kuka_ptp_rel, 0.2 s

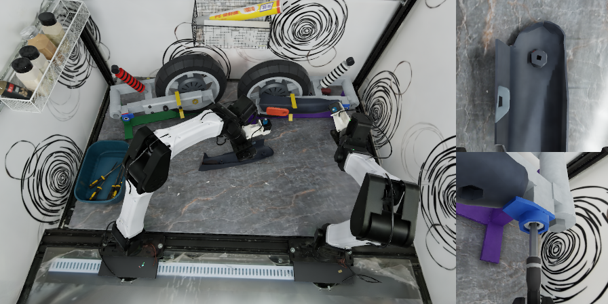R joints -12 84 40 18 9 -44, 410 -424 156, 83 -35 -43, 4 -73 68, 10. L joints -43 123 102 -48 11 25, 342 -64 93, 13 -37 -92, -95 -32 0, 87. Camera -130 -11 886, 49 2 -87, 3 -100 0

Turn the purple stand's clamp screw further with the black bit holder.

R: PTP_REL {A1 0.26, A2 -1.73, A3 -1.93, A4 0.71, A5 1.16, A6 -1.06}
R: GRIP(0.0)
L: GRIP(87.8)
